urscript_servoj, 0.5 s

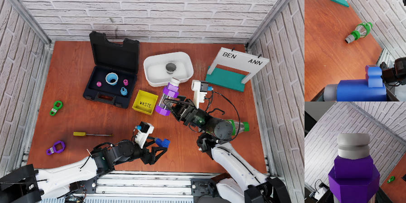R joints 21 74 28 73 -43 74, 284 -79 334, 39 87 32, 62 1 -79, 46. L joints -62 81 29 29 7 -41, 162 -61 135, 30 -87 -40, -59 -50 64, 70. Camera 67 -30 911, 34 0 -94, 2 -100 1
servoj([0.3614, 1.2987, 0.4922, 1.2677, -0.7421, 1.2913]) # right
rq_move(123) # right
servoj([-1.0804, 1.4151, 0.5053, 0.5017, 0.1304, -0.7095]) # left
rq_move(52) # left

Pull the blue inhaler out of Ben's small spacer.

servoj([0.3614, 1.2987, 0.4905, 1.2677, -0.7421, 1.2913]) # right
rq_move(253) # right
servoj([-1.1503, 1.5500, 0.7750, -0.0628, -0.0845, -0.4912]) # left
rq_move(170) # left
